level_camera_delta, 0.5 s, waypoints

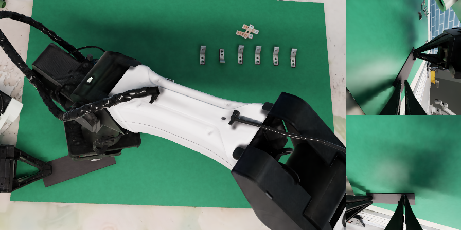R -56 831 229, -11 99 -4, 97 12 21, 1. L -142 835 192, 85 52 11, 53 -83 -17, 6. Camera 854, 7 94 32, 100 -7 0

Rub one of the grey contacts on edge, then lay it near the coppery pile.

R525457514500502494499 L495512492495498506501
